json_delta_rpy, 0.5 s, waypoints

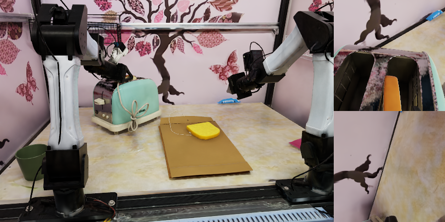R 485 -242 148, 86 19 -46, -41 -27 -87, 0. L 510 196 212, 69 -60 -41, -66 -75 0, 35. Camera -436 137 399, 93 -11 -34, -11 -99 0

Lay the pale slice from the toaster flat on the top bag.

{"right": {"position": {"x": 0.1, "y": 0.1, "z": 0.1}, "rotation": {"roll": 0.0, "pitch": -0.1, "yaw": 0.0}}, "left": {"position": {"x": -1.6, "y": 0.2, "z": 1.4}, "rotation": {"roll": 0.3, "pitch": 1.1, "yaw": 0.3}, "grip": 0.27}}
